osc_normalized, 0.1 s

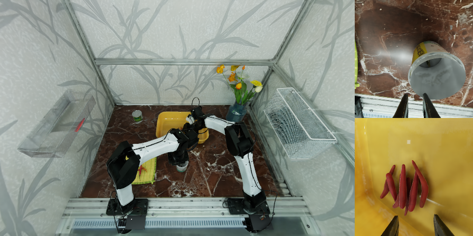R 435 5 34, 10 59 -80, 8 -80 -59, 43. L 191 53 107, -2 3 -100, 18 -98 -3, 18. Camera -128 59 868, 64 -1 -76, 0 -100 0

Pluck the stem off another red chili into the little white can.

[-0.035, 0.005, 0.074, 0.059, 0.008, 0.003, 0.07, -0.020, 0.073, 0.004, -0.005, -0.002, -0.006, 0.61]
